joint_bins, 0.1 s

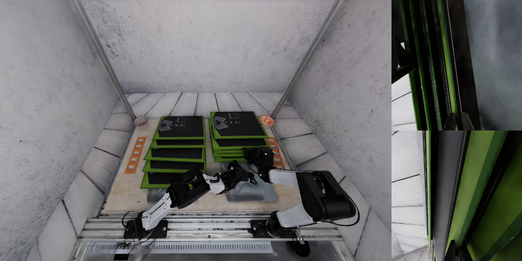R joints 4 91 28 35 -10 83, 402 -246 85, 86 23 -45, -42 -17 -89, 7. L joints -66 136 80 28 -39 69, 336 -181 41, 86 -37 -35, -34 11 -94, 5. Camera -59 61 801, 66 0 -75, 0 -100 -1

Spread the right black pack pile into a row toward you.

127 124 132 118 126 133 0 128 128 128 128 128 128 0
